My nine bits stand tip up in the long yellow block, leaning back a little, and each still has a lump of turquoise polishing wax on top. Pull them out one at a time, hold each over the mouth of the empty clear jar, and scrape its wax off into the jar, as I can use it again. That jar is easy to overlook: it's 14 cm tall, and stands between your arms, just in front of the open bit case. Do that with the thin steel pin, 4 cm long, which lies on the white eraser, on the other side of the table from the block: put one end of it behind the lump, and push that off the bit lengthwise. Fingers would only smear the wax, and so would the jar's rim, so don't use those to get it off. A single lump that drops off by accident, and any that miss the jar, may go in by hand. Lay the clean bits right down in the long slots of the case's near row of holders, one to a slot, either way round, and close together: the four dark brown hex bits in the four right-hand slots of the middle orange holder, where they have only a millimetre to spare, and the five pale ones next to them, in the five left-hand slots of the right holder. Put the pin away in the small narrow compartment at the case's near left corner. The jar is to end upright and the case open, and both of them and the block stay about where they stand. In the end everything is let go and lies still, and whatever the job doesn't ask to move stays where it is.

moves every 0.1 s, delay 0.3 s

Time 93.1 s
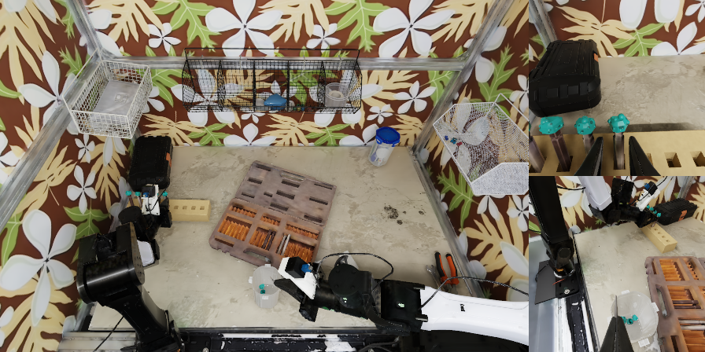C551 R505664304415542533537502593002 L416698386505530595600500494022

L501508501497499499500
L501508500497499499500
L501508500497499499500
L502508500497499499500
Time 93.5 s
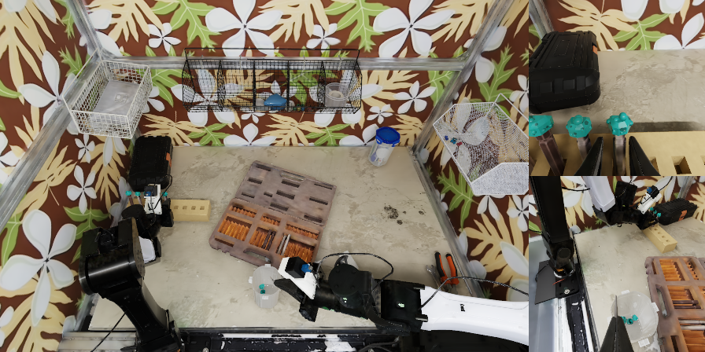C551 R505664304415542533537502593002 L416702388505533594600500495022

L501507500
L501505500
L500503500
hold
hold
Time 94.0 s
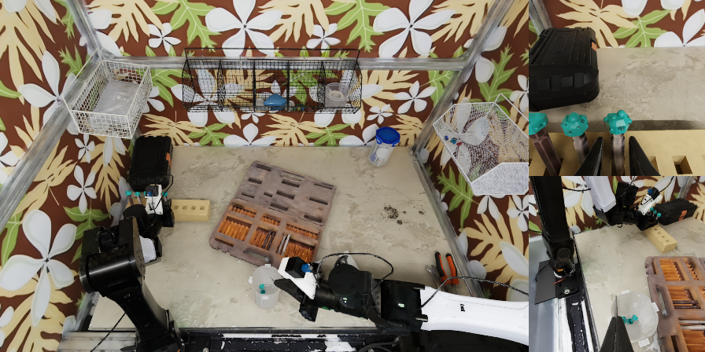C551 R505664304415542533537502593002 L417703388504535594600499496022

hold
hold
hold
R498507500500500498499 L500499500500500500477
